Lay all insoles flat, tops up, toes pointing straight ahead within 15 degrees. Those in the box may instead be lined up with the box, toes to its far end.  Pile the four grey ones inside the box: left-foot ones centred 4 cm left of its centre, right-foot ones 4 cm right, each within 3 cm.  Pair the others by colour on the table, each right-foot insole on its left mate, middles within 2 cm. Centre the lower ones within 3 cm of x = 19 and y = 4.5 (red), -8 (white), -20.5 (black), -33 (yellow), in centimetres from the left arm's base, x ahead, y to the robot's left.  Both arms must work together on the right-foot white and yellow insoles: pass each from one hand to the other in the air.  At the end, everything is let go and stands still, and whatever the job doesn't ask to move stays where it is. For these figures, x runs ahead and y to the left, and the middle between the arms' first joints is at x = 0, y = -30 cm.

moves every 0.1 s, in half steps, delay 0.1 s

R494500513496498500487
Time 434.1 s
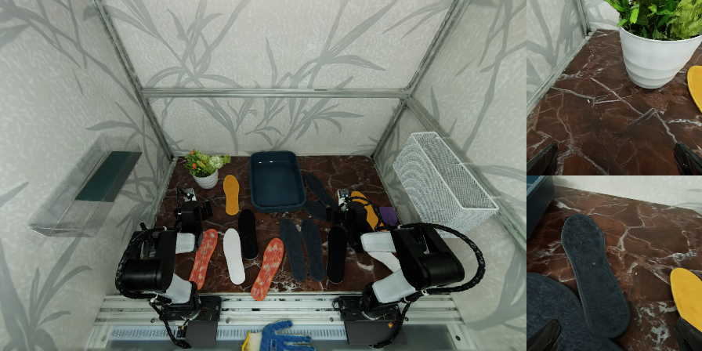C550 R579701374503548587599485505094 L420696373470545584595506530094

R490500526490496502487
R483496545483490503493
R478494556477488507500
R473504556466482506500
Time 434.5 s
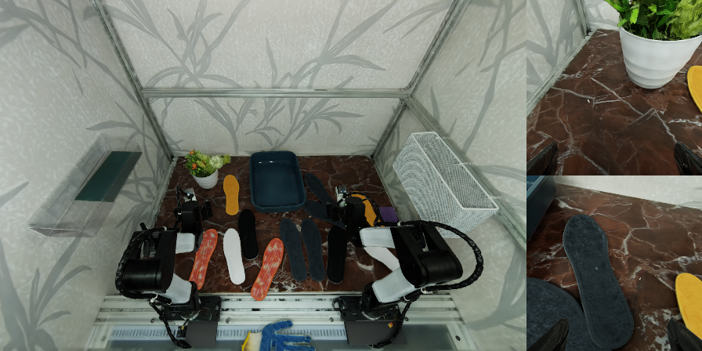C550 R577699380500552585599486509081 L420696373470545584595506530094

R476518551457478506500
R478534541452472504500
R478542532448468502500
R476548522449466500500
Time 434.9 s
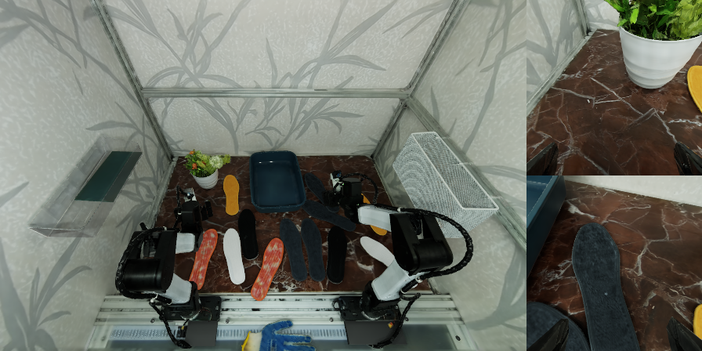C550 R574699392490566575597491520081 L420696373470545584595506530094

R477546516453466500500
R481538502464474501500
R487536496470478499500
R488530497474482499500
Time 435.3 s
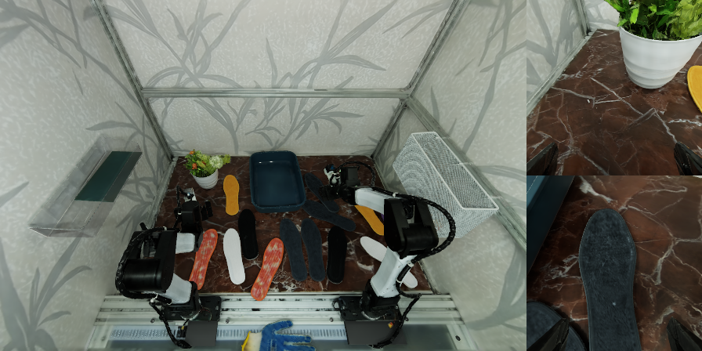C550 R571703395482578560594496534081 L420696373470545584595506530094

R489526504479484499500
R494518504485486499500
R495518502487488500500
R496520503488490501500
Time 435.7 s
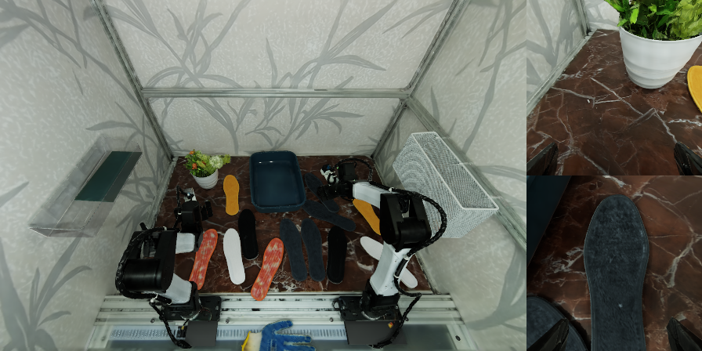C550 R570706396480583553592497540081 L420696373470545584595506530094

R497520507491490500500
R497518507491492500500
R497512505493494501500
R498506504495496502500
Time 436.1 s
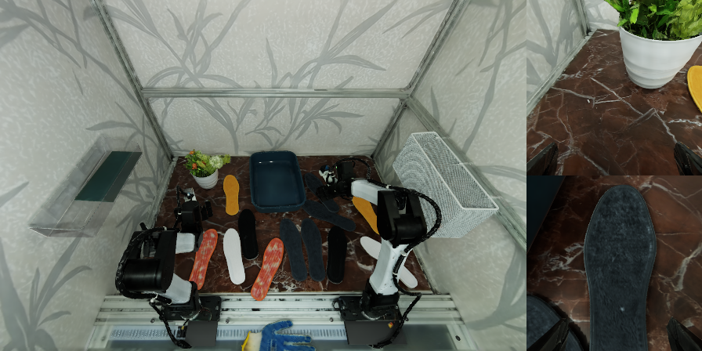C550 R570709397479585549591498542081 L420696373470545584595506530094

hold
hold
hold
hold
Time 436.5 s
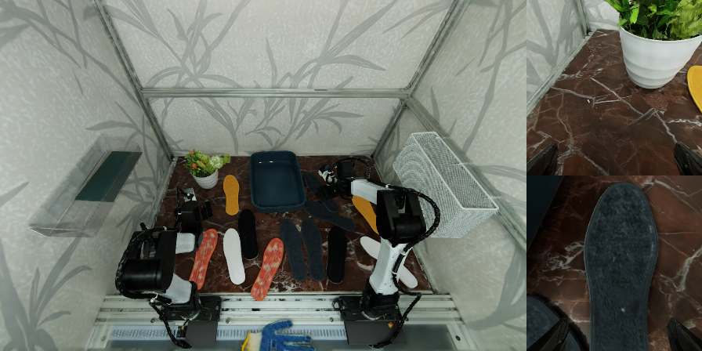C550 R569709397478585548590499543081 L420696373470545584595506530094

hold
hold
hold
hold
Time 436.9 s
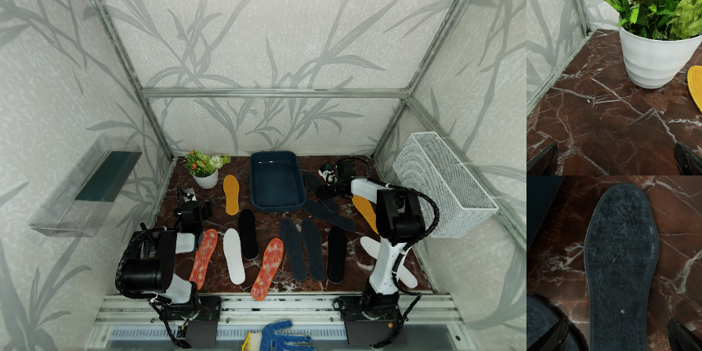C550 R569709397477585547590500543081 L420696373470545584595506530094

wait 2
R501514503
R505532504
R504536506
R504534506
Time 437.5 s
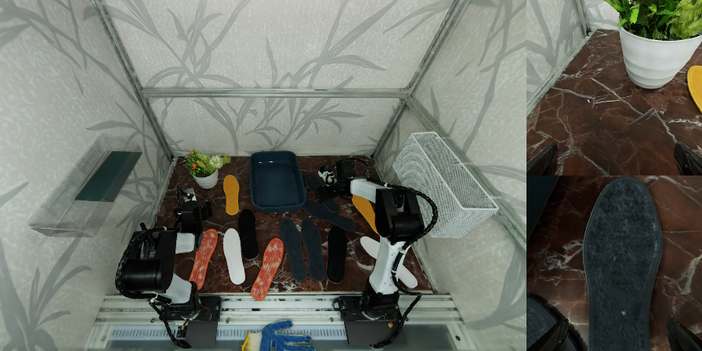C550 R570712398477586546590501543081 L420696373470545584595506530094

R503522504
R501518503
R501520498
R501524494
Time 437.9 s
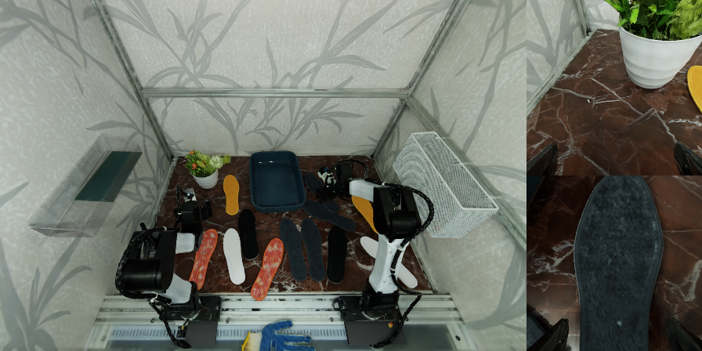C550 R570714399477585547590500543081 L420696373470545584595506530094

R502526492
R501526494
R501524494
R501522494
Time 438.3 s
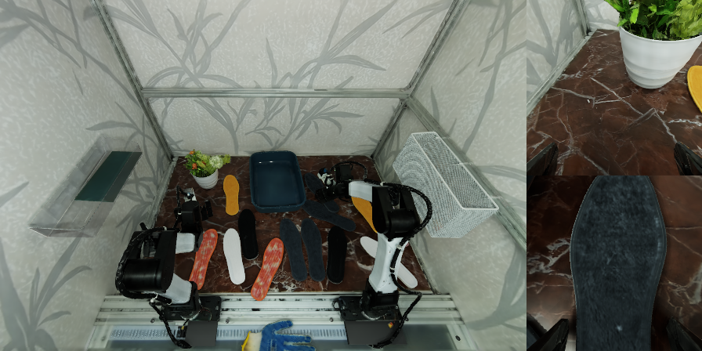C550 R570717399477585547590500543081 L420696373470545584595506530094

R500516491
R500516491
R501518489
R501518489
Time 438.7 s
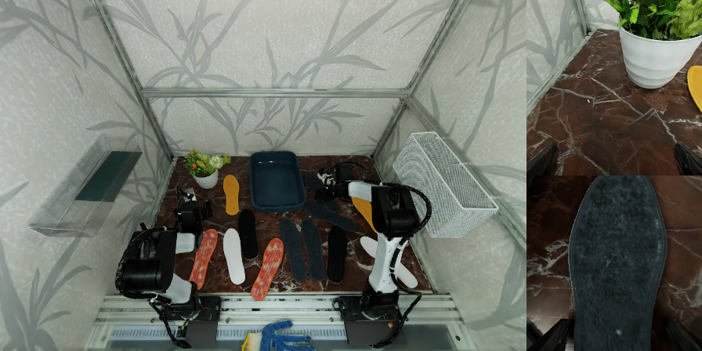C550 R570717400477584548590500544081 L420696373470545584595506530094

R502518487500500500464 L503502490498502499486
R502518487498500499464 L504504478495502497486
R502518486496502498480 L509504458488504497492
R505518485493502497483 L513502444485506495500
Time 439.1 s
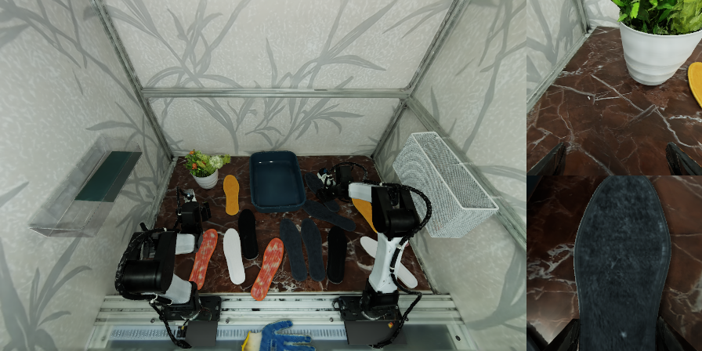C550 R569717400475583550590500544063 L420697371471547583595507530080

R506500483493502497483 L516504434477510491500
R506480483493502497483 L517516424469512490500
R503452488493504497490 L517526422463514489500
R503424493493504497490 L516536421459512489500
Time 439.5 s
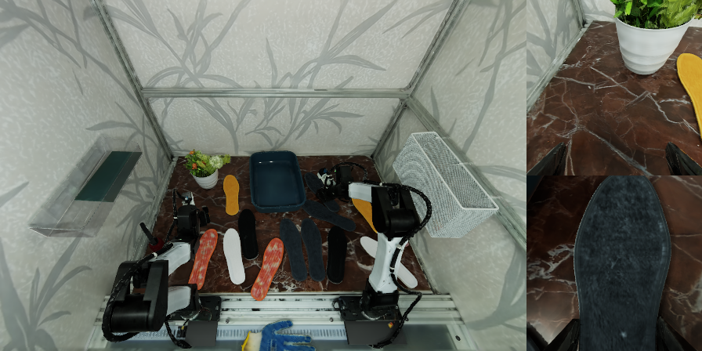C550 R569716400475584549590501544063 L422693363476552582597505525080

R503416499495506496490 L513540435462510491500
R497394510502510496490 L514536442466510493500
R493382514505516498490 L512524452470510492500
R490374515504522500490 L510512456474510494500
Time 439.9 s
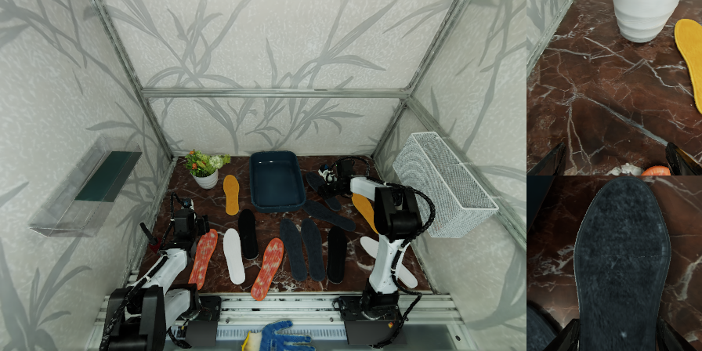C550 R570708400478586546591501542063 L424699354482566573598504520080

R488392512504518500490 L508502470482508496500
R473394509504522502490 L509498471482510496500
R466398506502526501490 L510500469481510498500
R456390508504530502490 L509498467479510497500
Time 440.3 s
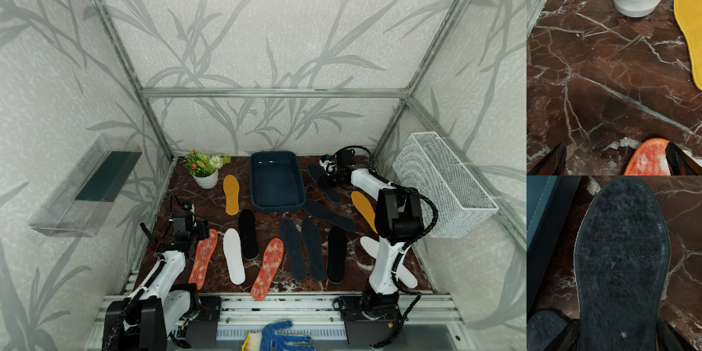C550 R566695403482586548594501533063 L426700348486574566599504516080

R465404508505526503490 L508496473486508498500
R455422505504526502490 L507496472484508497500
R445438500502528501490 L508498469484510497500
R425442504504530502490 L509496467481512498500
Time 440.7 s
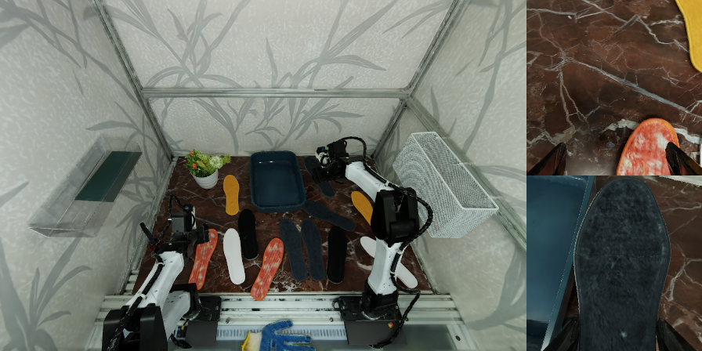C550 R559687405485585550597502526063 L426701344489579561599504513080

R437458503504524502490 L508494475486510498500
R439482502501524503490 L508496473484510497500
R443496504497524501490 L508496470484510497500
R431494509500526500490 L509496467481510498500
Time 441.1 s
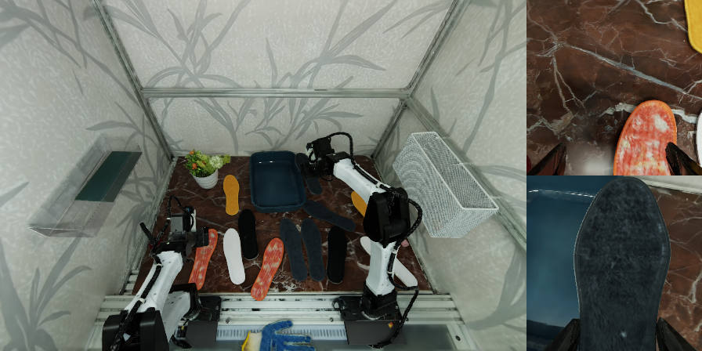C550 R547684405487585551598504519063 L427702340493584554600503508080

R440486509504520500490 L508494473486510498500
R434486504504516500490 L509496471486510498500
R436490505504514502490 L511498468483510499500
R426494511506514501490 L511496463481510498500
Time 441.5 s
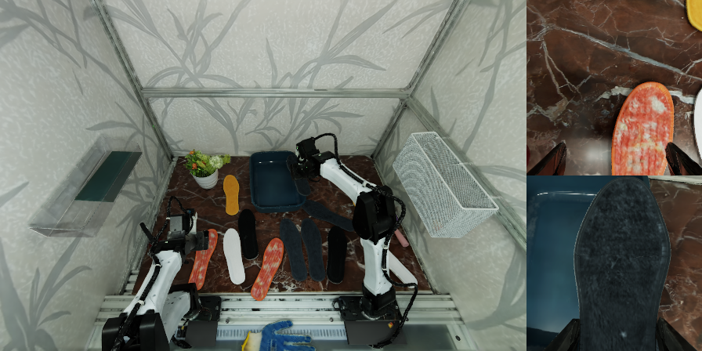C550 R535685406488585551599505515063 L429703336495588547600503504080

R440494505504512500490 L509494471486510498500
R437502501504508500490 L510496469486510498500
R438506504504506500490 L512498466483512499500
R429512508506506501490 L512500461481512498500
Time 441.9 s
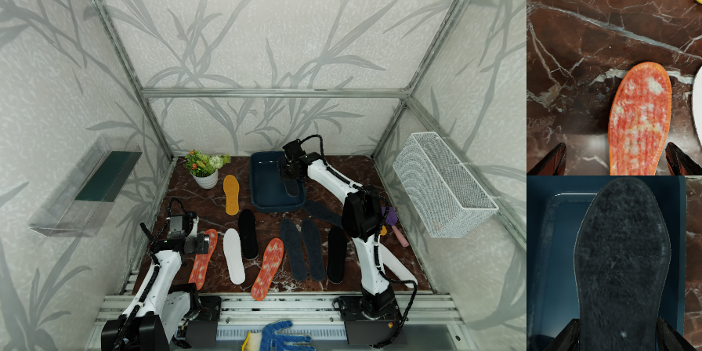C550 R524689406488586550599505515063 L430704331497591540600503500080

R441506507506506501490 L510496469485510499500
R445518505506504501490 L513500464483510499500
R451522505506504501490 L515500460483512499500
R450526512508504502490 L515500459483512499500
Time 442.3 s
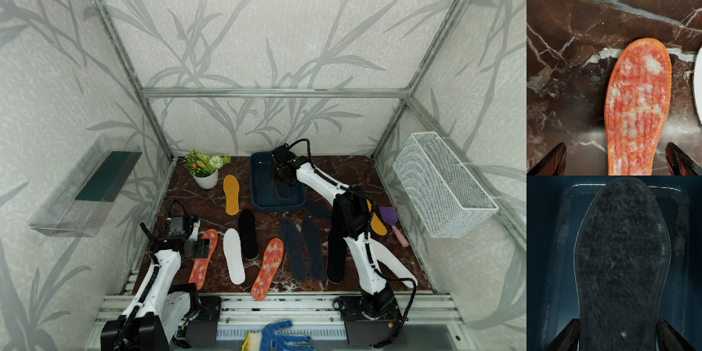C550 R515695405487586548598505517063 L431706327499595533600502497080

R460512514510504503490 L512498470487510498500
R463506513512506503490 L512500470487508498500
R466498515513506504490 L511502472489508499500
R467498518513506504490 L512504470489508499500
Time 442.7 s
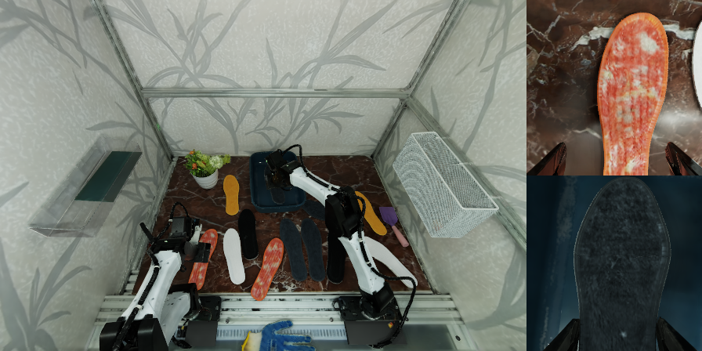C550 R509702405486587548598506518063 L432707323500596527600502493080

R468504516512506503490 L509504471489506499500
R473502514510506503490 L508506470489506499500
R477494516510506503490 L507510472489504499500
R479486516513506502490 L507510472489504499500
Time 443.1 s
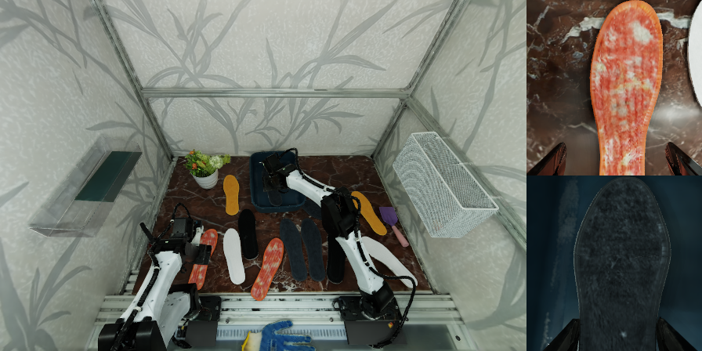C550 R507707405486587547598506518063 L433707321501597525600502491080

R479484516513506502490 L507512472489504499500
R478486514513506502490 L505512471489504499500
R477490511510506503490 L504514473491504500500
R481486511510506503490 L505512476492502498500
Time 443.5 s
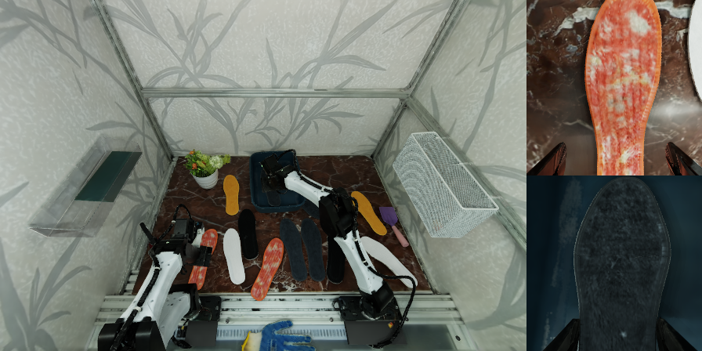C550 R505709405486587548598506518063 L433709320501597523600501491080

R485482513510506503490 L503508479494502499500
R487476514512506503490 L503504484494502499500
R487474514512506503490 L503502484494502499500
R488476512511506501490 L503504484494502499500
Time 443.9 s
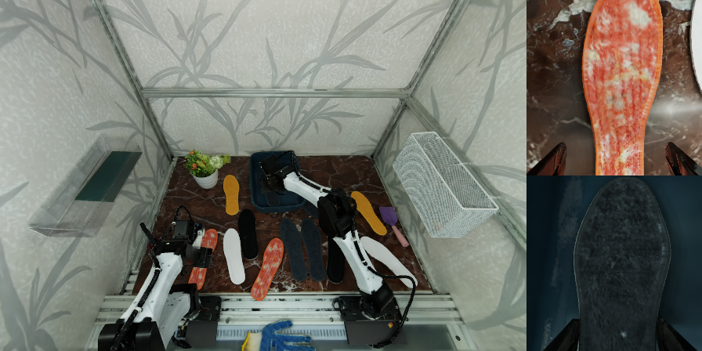C550 R505709405486586548598506517063 L433709319501597523600501490080

R489476510511506501490 L503504484494502499500
R489478510508504502490 L502502486
R495486506506502501490 L503502490
R500492504 L502502492
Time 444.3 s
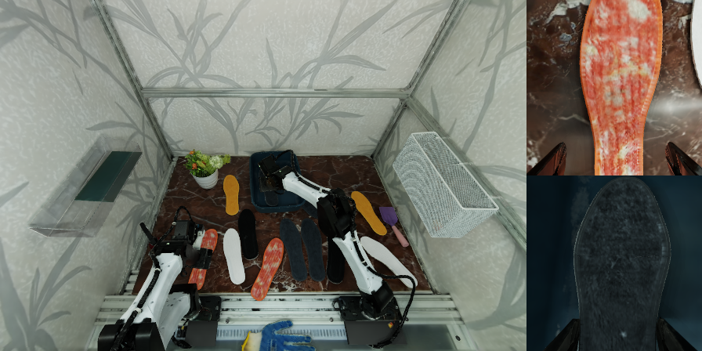C550 R503707406486585552598506516063 L434709318501598521600501490080

R503498504 L502502496
hold
hold
hold
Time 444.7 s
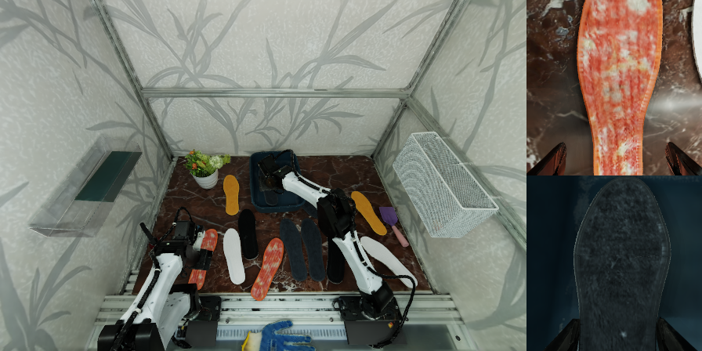C550 R503706407487584553599506516063 L434709317501598520599501490080

hold
R501518503503498495490 L501518503
R502536505505496489490 L502536505
R502546505506496487490 L503540508
R502556501504494487490 L501530516
R502550496501494489490 L500516522509498500500
